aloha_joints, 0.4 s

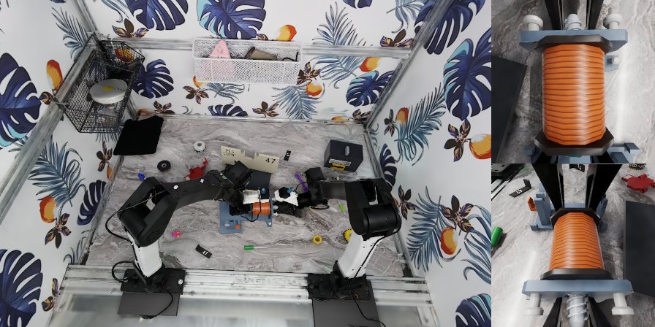R joints 11 106 48 -22 -59 -79, 264 -104 43, -9 86 -50, 100 9 -1, 24. L joints -43 104 65 -31 17 39, 255 3 53, 4 -43 -90, -100 -10 0, 26. Camera -144 17 936, 56 0 -83, 3 -100 2
[-0.748, 1.818, 1.130, -0.536, 0.297, 0.680, 0.28, 0.199, 1.854, 0.830, -0.387, -1.028, -1.381, 0.25]

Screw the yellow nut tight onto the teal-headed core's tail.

[-0.747, 1.818, 1.130, -0.531, 0.300, 0.680, 0.13, 0.082, 1.828, 0.885, -0.683, -0.931, -1.635, 0.48]
